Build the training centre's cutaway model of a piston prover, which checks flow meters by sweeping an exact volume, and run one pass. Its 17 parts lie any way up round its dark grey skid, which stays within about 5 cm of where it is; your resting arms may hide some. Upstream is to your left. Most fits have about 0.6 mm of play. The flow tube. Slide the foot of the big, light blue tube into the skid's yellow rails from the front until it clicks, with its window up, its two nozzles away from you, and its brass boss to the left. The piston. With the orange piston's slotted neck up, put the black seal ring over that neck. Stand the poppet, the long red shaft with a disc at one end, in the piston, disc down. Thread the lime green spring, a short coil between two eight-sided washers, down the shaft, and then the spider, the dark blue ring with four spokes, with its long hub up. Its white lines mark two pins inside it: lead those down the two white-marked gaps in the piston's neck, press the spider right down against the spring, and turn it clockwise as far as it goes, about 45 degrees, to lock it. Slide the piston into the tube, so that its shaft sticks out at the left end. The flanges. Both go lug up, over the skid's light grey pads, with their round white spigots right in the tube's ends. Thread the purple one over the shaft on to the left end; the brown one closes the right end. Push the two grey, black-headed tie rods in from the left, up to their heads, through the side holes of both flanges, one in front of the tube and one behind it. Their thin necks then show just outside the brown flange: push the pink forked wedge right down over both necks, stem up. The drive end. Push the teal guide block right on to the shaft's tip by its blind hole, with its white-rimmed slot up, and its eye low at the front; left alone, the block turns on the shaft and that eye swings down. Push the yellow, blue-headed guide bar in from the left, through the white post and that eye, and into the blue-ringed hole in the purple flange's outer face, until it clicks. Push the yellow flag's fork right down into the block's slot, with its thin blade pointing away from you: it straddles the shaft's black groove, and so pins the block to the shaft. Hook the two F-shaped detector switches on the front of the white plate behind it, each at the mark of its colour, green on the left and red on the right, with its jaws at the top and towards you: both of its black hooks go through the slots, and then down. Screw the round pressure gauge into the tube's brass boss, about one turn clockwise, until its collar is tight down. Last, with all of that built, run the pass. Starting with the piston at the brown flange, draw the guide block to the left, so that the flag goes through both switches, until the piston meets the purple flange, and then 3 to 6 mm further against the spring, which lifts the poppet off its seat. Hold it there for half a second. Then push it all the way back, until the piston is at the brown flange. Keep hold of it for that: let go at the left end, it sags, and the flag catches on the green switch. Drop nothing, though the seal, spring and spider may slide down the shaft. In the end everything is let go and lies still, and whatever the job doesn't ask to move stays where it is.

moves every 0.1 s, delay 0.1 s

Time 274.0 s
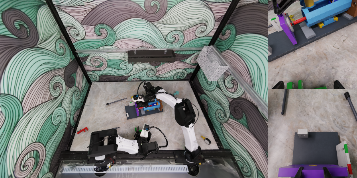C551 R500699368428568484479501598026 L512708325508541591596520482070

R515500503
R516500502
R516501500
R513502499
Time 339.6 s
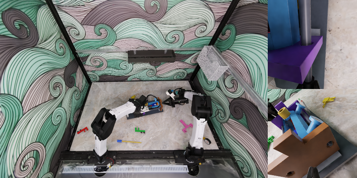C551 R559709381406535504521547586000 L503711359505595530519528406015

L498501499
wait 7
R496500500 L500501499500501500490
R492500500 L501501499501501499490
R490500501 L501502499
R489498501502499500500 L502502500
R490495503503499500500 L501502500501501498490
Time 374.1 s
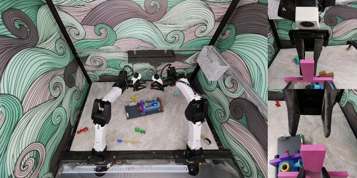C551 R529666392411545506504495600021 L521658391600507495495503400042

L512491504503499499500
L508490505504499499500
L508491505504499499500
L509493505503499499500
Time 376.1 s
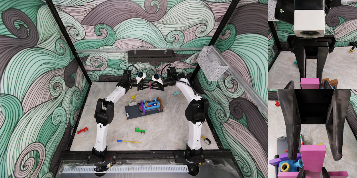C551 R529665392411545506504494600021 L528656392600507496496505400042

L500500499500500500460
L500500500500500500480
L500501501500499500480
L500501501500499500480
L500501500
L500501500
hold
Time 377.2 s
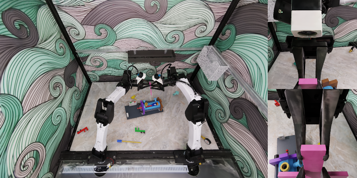C551 R529665392411545507504494600028 L529656392600507496496506400021

L499499498
R499502502 L499498497
R499502502 L499498497
R499503502 L499498497
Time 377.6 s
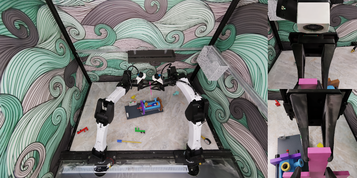C551 R529664392411545506504494600034 L529657393600507497497506400021

R499505501 L499498497
R499505501 L499499497
R499505501 L499498497
R499505501 L500498497
R499504501 L500499498
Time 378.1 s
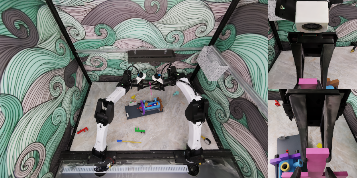C551 R529665392411545506504494600034 L529657392600507497497505400021

L500498498
L499498499
L500498499
L500498499
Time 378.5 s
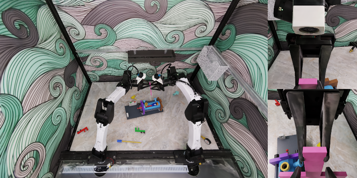C551 R529665392411546506504494600034 L529657392600507496496505400021

L500498500
L500498500
L500498500
L500498500
L500498500
hold
L500498500
hold
L500498500
hold
L500498500
L499498500
R513494499
R526489499500501500500 L500498500
R534484498499501500515
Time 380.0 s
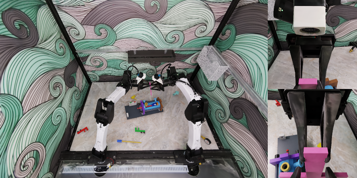C551 R530665392411545505503495600034 L529657392600507496496505400021

R539480497499501500515
R517488494492503502508
R494500488484503505500
R482509488478505507500
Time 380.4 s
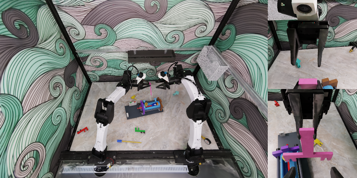C551 R539662393411544507507497600049 L529657392600507496496505400021

R480506489478507508500
R489497493482511509500
R498491495484513510500
R511492496489514511500
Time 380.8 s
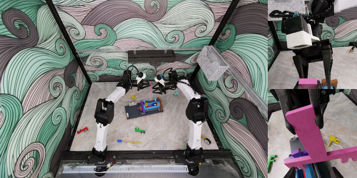C551 R533673389409541501513527596049 L529657392600507496496505400021

R521497496492515511500
R522496499496512509500
R529494504503510506500
R532493506508508504500
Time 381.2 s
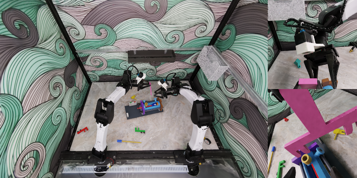C551 R538679385406534507522543587049 L529657392600507496496505400021

R537499501509507503500
R540502499511505501500
R540503500514504499500
R539503499516502498500
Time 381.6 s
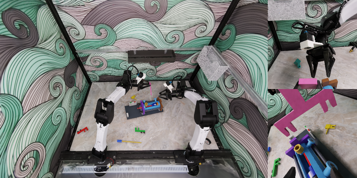C551 R550684386406532515528542586049 L529657392600507496496505400021

R540508497515501497500 L510491496499497502490
R540511497514500497500 L520482491498494504490
R540516497512500496500 L529473487498492506490
R540521498511499496500 L527477480498489507490
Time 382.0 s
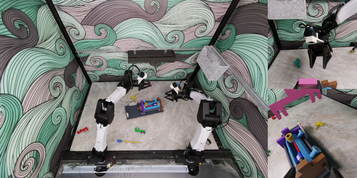C551 R563688386408531523532529590049 L532655390600509498498503400021

R540519499512499495500 L520487477497487509490
R540515500513499494500 L512502477495485510490
R539514499513498494500 L514526487494486510490
R539515500513498494500 L517546497493488509490
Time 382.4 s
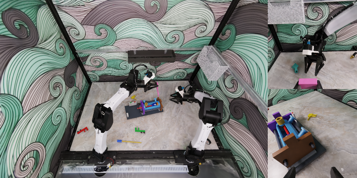C551 R576696386409532527534519592049 L540645379599515506505505400021

R539517500512497493500 L520558505493489508490
R526512497508498495500 L514548509495491506490
R526512498507497494500 L516543510497493503490
R529514498507497493500 L518544512498494502490
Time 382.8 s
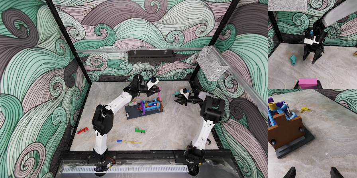C551 R588702388410532531534506594049 L545654376597522514513503401021

R536519501508497493500 L521554512497495503490
R528516497504498494500 L521559512495495503490
R517508494501499496500 L521557510495496503490
R504500492499498497500 L518551510496496502490
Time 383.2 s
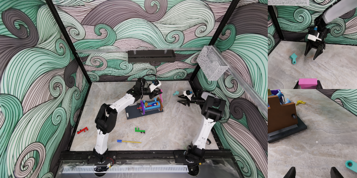C551 R596707390412533533534497594049 L550663378596524516516502401021

R500497494498498497500 L517546510498496502490
R500497495497498498500 L512537509498497501490
R500498495497499498500 L511537508497497501490
R500497496497499498500 L510537507497497501490
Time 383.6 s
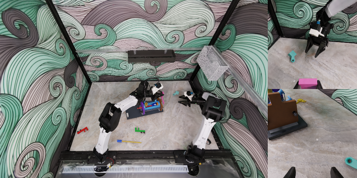C551 R597707389412534533533496594049 L554671379595524518518502402021

R500498497 L511539507497497502490
R500497498 L509537505496498502490
R501496500 L508536505496498502490
R501496501 L507533506497498502490
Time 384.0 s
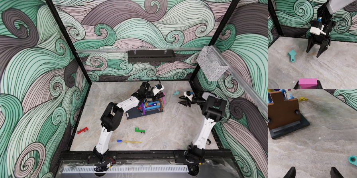C551 R597707388412536531533499595049 L556674379595525519519502402021

R501496502 L507532506497498502490
R500497501 L508533505497498502490
R500497501 L508533505497498502490
R500498501 L508531505497498501490
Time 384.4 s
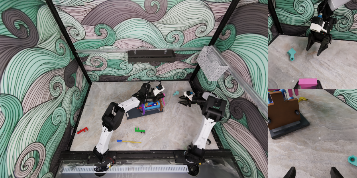C551 R597707388412536531532499595049 L557677379595525519519502402021

R500498501 L506528505497498501490
R500498501 L505525505497499501490
R500498501 L504523505497499501490
L504523505
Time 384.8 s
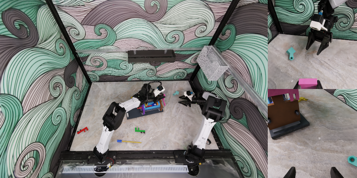C551 R597707388412536531532498595049 L558679380595526519520502402021

L504522505
L504522505
L503519504
L502509503
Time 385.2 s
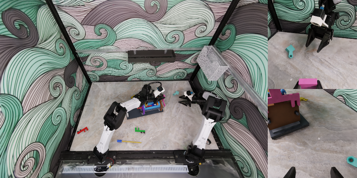C551 R597707388412536531532497595049 L559684380594527519520500402021

L501499502
L501494501
L501495500
L500496500
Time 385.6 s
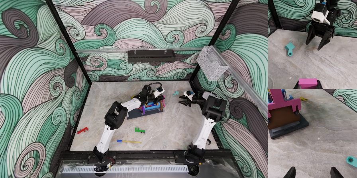C551 R597707388412536531532497595049 L559686381594527519520499402021

L500498500
L500498500
hold
hold
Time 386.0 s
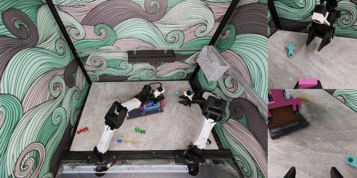C551 R597707388412536531532497595049 L559685381594527520520499402021

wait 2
L495501501500499500490
L492502502
L490503502
L491503500
L490504498
L488503497
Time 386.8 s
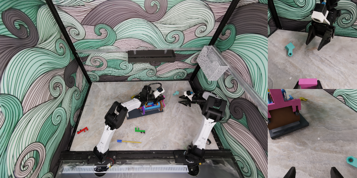C551 R597707388412536531533497595049 L559686381594527519520499402021

L489501498
L490498499
L490497499
L491497498
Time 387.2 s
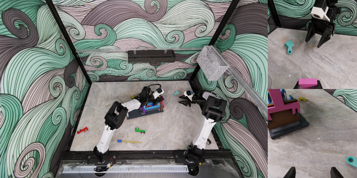C551 R597707388412536531533497595049 L558688380594527520521499402021

L491496498
L492496498
L492496498
L492496498
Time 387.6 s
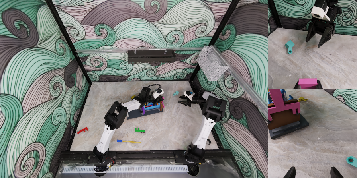C551 R597707388412536531533497595049 L558689380594527520521500402021

L492496498
L493496498
L497495498
L499495498
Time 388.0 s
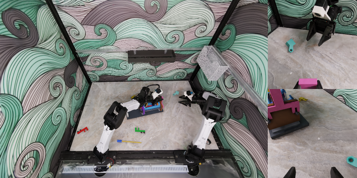C551 R597707388412536531533497595049 L556688380594527521522499402021

L500497499
hold
hold
hold
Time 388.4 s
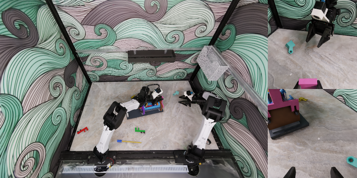C551 R597707388412536531533497595049 L556687380594526520521500402021

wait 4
L500504500
L500506500
L500508500
L500511500
L500514500
L500517501
L500517501
L501519500
L502522499
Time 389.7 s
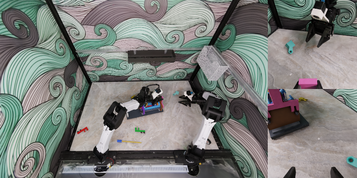C551 R597707388412536531533497595049 L556687380595526520521500402021

L503523498500501501490
L503523498
L503523499
L503523499
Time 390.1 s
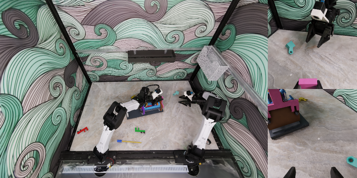C551 R597707388412536531533497595049 L556687380595525520521501402021

L503523499
L503523499
L503523499
L502521499
L502514498
L501514498497499502490
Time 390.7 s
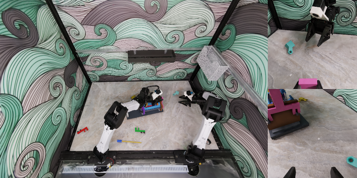C551 R597707388412536531533497595049 L556689380595524519519502402021

L500514499497499503490
L499513500497498503490
L499513501497498503490
L497512503497498503490
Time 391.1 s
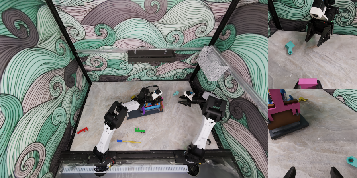C551 R597707388412536531533497595049 L556689380595524519519502402021

L495511505496498504490
L494510506496497504490
L495509506496497504490
L495508505495497505490
L495506505494498505490
L495507506494498505490
L495510505494497505490
L495513505495497505490
L494516505495497505490
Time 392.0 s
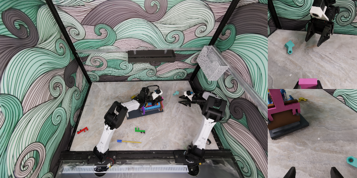C551 R597707388412536531533497595049 L556689380595525519519501402021

L494516505495497504490
L494516505495497504490
L494516504495497505490
L494516504495497505490
L494516504495497505490
L494516505495497505490
L494516504495497505490
L495515504495498504490
L495515504495497504490
L496514502495498504490
L497513499495498504490
L496513499495498504490
L496513499495497504490
L495512498495497504490
L495513498495497504490
